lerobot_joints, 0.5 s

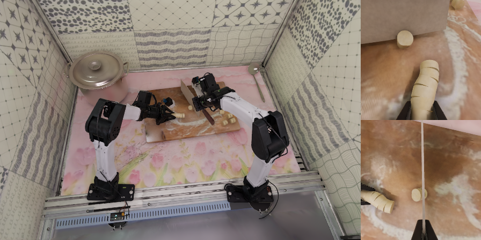R joints 29 103 80 -33 -1 2, 402 -78 121, 46 28 -84, 46 -89 -5, 3. L joints -18 117 59 8 49 39, 380 45 34, 17 -86 -48, -97 -22 4, 23. Camera -185 20 944, 51 -1 -86, 1 -100 2
{"right_j1.pos": 28.7, "right_j2.pos": 103.0, "right_j3.pos": 79.6, "right_j4.pos": -33.1, "right_j5.pos": -1.1, "right_j6.pos": 2.0, "right_grip.pos": 3, "left_j1.pos": -18.1, "left_j2.pos": 116.9, "left_j3.pos": 59.3, "left_j4.pos": 8.3, "left_j5.pos": 48.9, "left_j6.pos": 39.1, "left_grip.pos": 25}

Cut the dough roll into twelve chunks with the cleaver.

{"right_j1.pos": 27.7, "right_j2.pos": 101.8, "right_j3.pos": 80.5, "right_j4.pos": -31.1, "right_j5.pos": 2.1, "right_j6.pos": 2.3, "right_grip.pos": 0, "left_j1.pos": -18.1, "left_j2.pos": 116.9, "left_j3.pos": 59.3, "left_j4.pos": 8.3, "left_j5.pos": 48.9, "left_j6.pos": 39.1, "left_grip.pos": 25}
